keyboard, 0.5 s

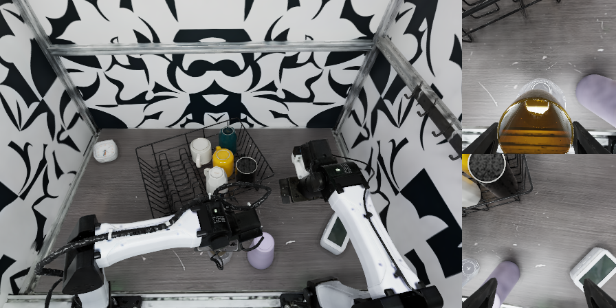R 199 656 390, -7 91 41, 98 0 18, 94. L -36 730 276, -4 95 32, 100 4 1, 72. Camera 889, 0 78 63, 100 0 0

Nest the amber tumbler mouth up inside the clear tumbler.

L> d2 f28 x41
